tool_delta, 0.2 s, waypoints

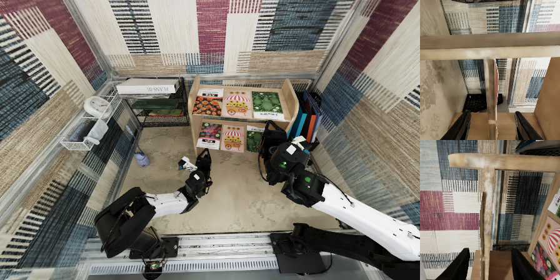R 206 383 359, 13 1 99, 4 100 -1, 48. L -25 590 388, 16 1 99, 4 -100 1, 49. Camera 799, -1 78 63, 100 1 0

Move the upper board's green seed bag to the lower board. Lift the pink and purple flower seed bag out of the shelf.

R498489507502498504499 L498507509497500496499
